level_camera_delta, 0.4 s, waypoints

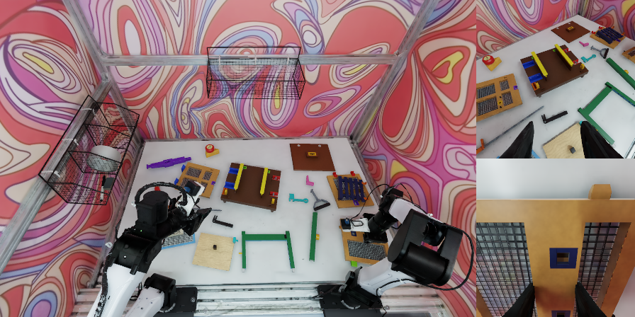R 487 881 327, -1 100 -1, 17 1 99, 40. L -115 642 333, 55 50 66, 77 -1 -63, 45. Camera 905, 0 77 63, 100 1 0

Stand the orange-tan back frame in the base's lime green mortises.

R501455501502500499460 L500500500500500500499
